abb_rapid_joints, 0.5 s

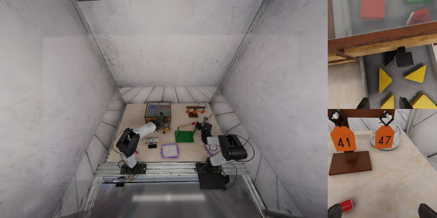R joints 2 89 21 45 17 2, 382 -342 95, 89 -26 -37, -25 -96 8, 88. L joints -37 101 66 -24 -14 -21, 371 83 97, 56 -11 -82, -20 -98 -1, 33. Camera -117 59 902, 65 -1 -76, -1 -100 0
T_ROB_R: MoveAbsJ [2.5,89.1,21.3,44.9,17.0,2.2], vmax, fine, tool0;
T_ROB_R: g_MoveTo 88.2;
T_ROB_L: MoveAbsJ [-36.5,100.9,66.5,-24.0,-13.8,-21.1], vmax, fine, tool0;
T_ROB_L: g_MoveTo 33.5;

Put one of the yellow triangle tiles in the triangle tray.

T_ROB_L: MoveAbsJ [-36.5,102.7,67.3,-21.8,-13.1,-19.7], vmax, fine, tool0;
T_ROB_L: g_MoveTo 32.9;
